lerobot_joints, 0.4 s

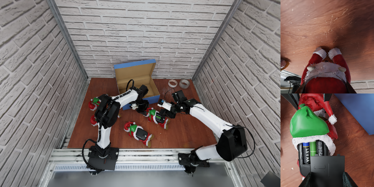R joints 28 84 63 -45 -18 -40, 280 -104 142, 21 44 -87, 94 -34 5, 46. L joints -32 111 85 -55 26 -107, 296 31 93, -12 -45 -88, 96 -28 1, 48. Camera -135 83 886, 61 1 -79, 7 -100 4
{"right_j1.pos": 27.6, "right_j2.pos": 83.8, "right_j3.pos": 63.0, "right_j4.pos": -44.6, "right_j5.pos": -17.9, "right_j6.pos": -40.0, "right_grip.pos": 49, "left_j1.pos": -31.7, "left_j2.pos": 111.3, "left_j3.pos": 84.8, "left_j4.pos": -54.9, "left_j5.pos": 26.3, "left_j6.pos": -107.4, "left_grip.pos": 51}

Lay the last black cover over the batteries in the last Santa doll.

{"right_j1.pos": 34.0, "right_j2.pos": 82.6, "right_j3.pos": 60.3, "right_j4.pos": -41.5, "right_j5.pos": -14.9, "right_j6.pos": -35.0, "right_grip.pos": 45, "left_j1.pos": -31.7, "left_j2.pos": 111.3, "left_j3.pos": 84.8, "left_j4.pos": -54.9, "left_j5.pos": 26.3, "left_j6.pos": -107.4, "left_grip.pos": 46}
